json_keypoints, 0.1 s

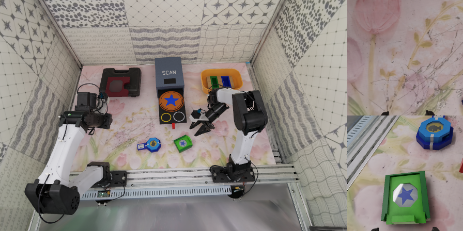R 205 -132 85, -45 72 -53, 89 41 -19, 42. L 230 281 178, 46 -9 -89, -20 -98 0, 34. Camera -187 -10 941, 49 -2 -87, -4 -100 0
{"right": {"points": [258.5, -218.2, 149.6, 176.9, -145.2, 91.5, 232.2, -119.5, 79.5]}, "left": {"points": [175.7, 292.6, 283.8, 224.9, 255.0, 177.5, 236.0, 307.8, 177.6]}}

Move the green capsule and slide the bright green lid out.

{"right": {"points": [235.4, -212.0, 133.9, 161.2, -133.6, 72.9, 217.5, -106.9, 70.6]}, "left": {"points": [176.1, 291.9, 284.0, 225.7, 254.0, 177.9, 236.9, 307.7, 178.1]}}
